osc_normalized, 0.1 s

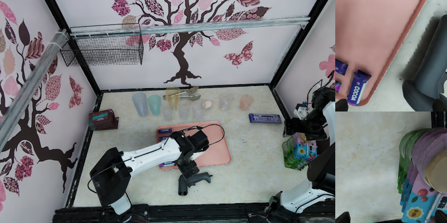R 277 -428 176, 4 0 -100, -19 -98 -1, 89. L 183 52 96, 11 -4 -99, -84 -54 -7, 90. Camera -120 76 886, 60 5 -79, 2 -100 -5

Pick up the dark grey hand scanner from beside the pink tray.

[-0.022, 0.067, -0.005, 0.008, 0.006, 0.087, -0.99, 0.042, 0.075, -0.001, -0.028, -0.006, 0.073, -1.00]
